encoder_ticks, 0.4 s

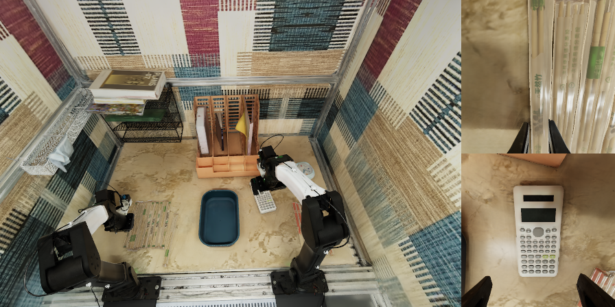R joints 15 98 75 -56 1 2, 342 -218 104, 17 4 -98, 21 -98 -1, 91. L joints 21 82 38 -36 4 21, 231 383 17, 17 0 -99, 1 -100 0, 19. Camera -112 -59 915, 63 -1 -77, -3 -100 -1
2214,3164,2901,1411,2054,2071,91,2286,2986,2484,1641,2095,2284,19

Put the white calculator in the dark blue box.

2207,3225,2826,1534,2054,2058,92,2286,2948,2537,1547,2090,2286,18
